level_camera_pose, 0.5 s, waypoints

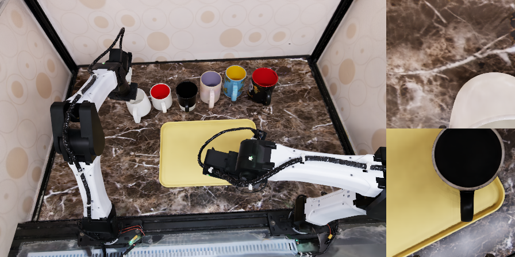R 141 681 261, 15 89 42, 90 6 -43, 49. L -276 753 589, -10 93 35, 99 13 -6, 7. Camera 837, -1 86 51, 100 2 0
R535670315515589542590506457049 L431688397490593535599513494007

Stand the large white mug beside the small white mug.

R539670314522589541590498456050 L430690396488594532599514496000
